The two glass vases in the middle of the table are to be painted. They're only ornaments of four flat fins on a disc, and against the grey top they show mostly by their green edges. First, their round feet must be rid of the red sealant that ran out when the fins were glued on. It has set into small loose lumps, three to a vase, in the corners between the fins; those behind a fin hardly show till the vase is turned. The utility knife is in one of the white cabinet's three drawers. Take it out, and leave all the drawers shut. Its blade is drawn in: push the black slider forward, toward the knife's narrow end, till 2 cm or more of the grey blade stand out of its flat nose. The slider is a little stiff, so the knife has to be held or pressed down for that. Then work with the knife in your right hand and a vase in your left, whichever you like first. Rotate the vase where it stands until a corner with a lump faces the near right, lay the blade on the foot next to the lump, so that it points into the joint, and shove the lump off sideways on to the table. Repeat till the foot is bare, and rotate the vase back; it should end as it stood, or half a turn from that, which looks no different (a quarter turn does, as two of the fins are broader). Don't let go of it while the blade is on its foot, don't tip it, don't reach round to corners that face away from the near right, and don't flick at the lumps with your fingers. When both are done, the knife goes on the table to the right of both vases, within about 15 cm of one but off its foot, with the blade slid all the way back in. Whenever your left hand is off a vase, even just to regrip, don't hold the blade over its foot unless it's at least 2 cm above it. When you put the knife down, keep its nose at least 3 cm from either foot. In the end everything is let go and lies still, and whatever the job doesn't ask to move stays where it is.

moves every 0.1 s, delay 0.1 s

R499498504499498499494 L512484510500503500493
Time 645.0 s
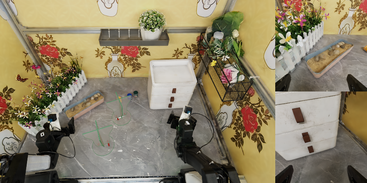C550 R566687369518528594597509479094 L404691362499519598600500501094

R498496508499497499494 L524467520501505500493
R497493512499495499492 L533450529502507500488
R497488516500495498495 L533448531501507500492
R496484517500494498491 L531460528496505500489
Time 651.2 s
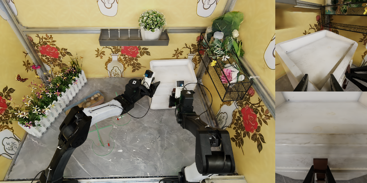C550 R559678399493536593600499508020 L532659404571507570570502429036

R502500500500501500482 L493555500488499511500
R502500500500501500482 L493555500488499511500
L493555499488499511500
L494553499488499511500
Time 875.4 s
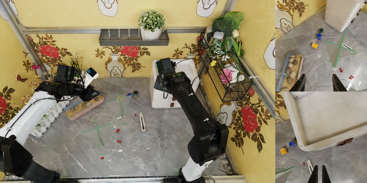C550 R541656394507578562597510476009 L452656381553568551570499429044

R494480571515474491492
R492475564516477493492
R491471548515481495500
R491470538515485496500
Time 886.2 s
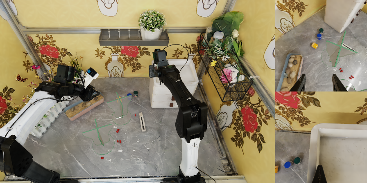C550 R533660426497565576600497507000 L452656381553568551570499429044

R484508503499498502500
R488508501
R493507500
R498505500
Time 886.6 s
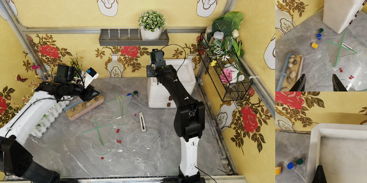C550 R529661427495565576600498508000 L452656381553568551570499429044

R500502500
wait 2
R508496498
R515491496
R521482491
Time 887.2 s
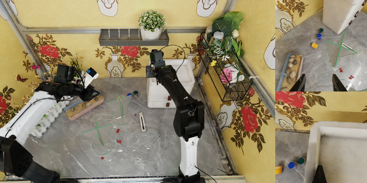C550 R529662427494565575600499509000 L452656381553568551570499429044

R526474485
R527461473
R531446464503502498500
R532446456505503497517
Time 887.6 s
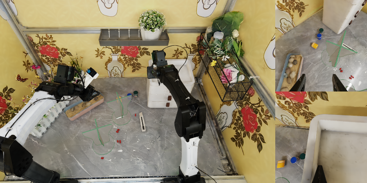C550 R530661424490569572599502512000 L452656381553568551570499429044

R532456451504503497517
R530473452502503496513
R530484454501503496519
R529488454502503496518
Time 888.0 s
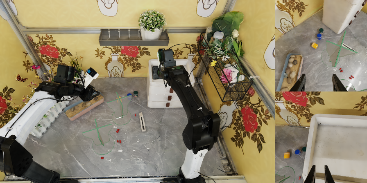C550 R535650410489567574599503512021 L452656381553568551570499429044

R529487452503503496510
R525483466504503496500
R525480467505503496518
R525484464505503496518
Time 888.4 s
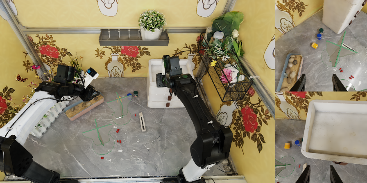C550 R538649397489568573599503512039 L452656381553568551570499429044

R527490457503504496510
R525487465504504496500
R523484470504503496518
R522490474503503496518
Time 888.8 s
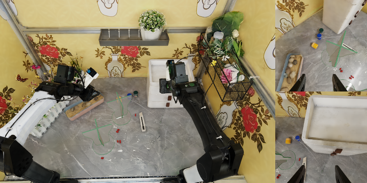C550 R542647387489567574599503512056 L452656381553568551570499429044

R522495474501503496510
R521495476501503496500
R519493479502503496500
R518493482502503496500
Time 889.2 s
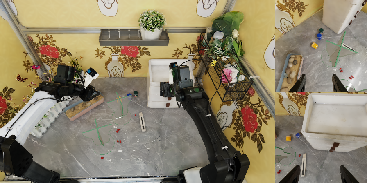C550 R544646381489567574599503512070 L452656381553568551570499429044

R518494484502504496500
R518494485502504496500
R518495485502504496500
R518495484502504496500
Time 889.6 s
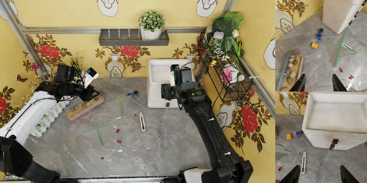C550 R545646378489567574599503512070 L452656381553568551570499429044

R517494487503504496500
R516495490503504496500
R516495493502503496500
R516495495502503496500
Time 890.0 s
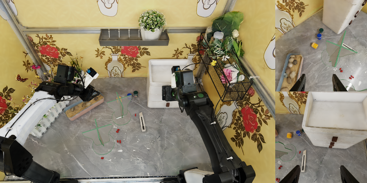C550 R545646375489567574599503512070 L452656381553568551570499429044

R515494495502504496500
R515494495503504496500
R512494495503503497500
R510496496502503497500
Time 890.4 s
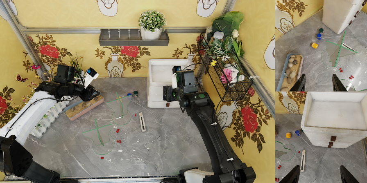C550 R546646375490567574599502512070 L452656381553568551570499429044

R506498499501502498500
R503501501
R501502501
R501502501
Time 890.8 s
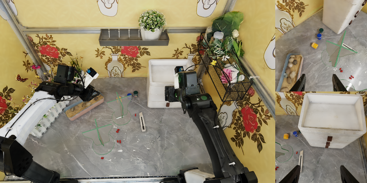C550 R549644374493565576600500510070 L452656381553568551570499429044

R500502501
R500502501
R499502501
R499502501
R499502501
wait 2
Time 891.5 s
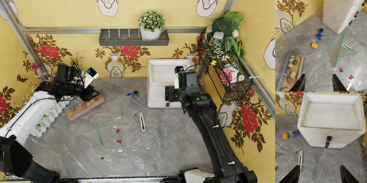C550 R549645374493565575600500509070 L452656381553568551570499429044

hold
hold
hold
hold
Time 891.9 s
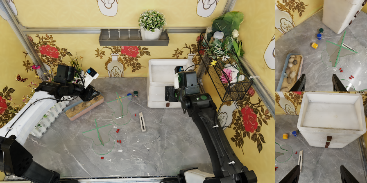C550 R549645374493565575600500509070 L452656381553568551570499429044

hold
hold
hold
hold
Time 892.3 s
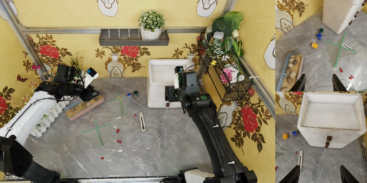C550 R549645374493565575600500509070 L452656381553568551570499429044

hold
hold
hold
hold
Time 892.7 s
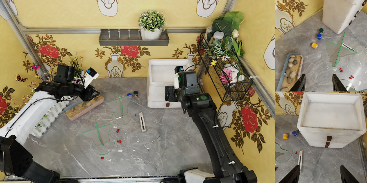C550 R549645374493565575600500509070 L452656381553568551570499429044

done
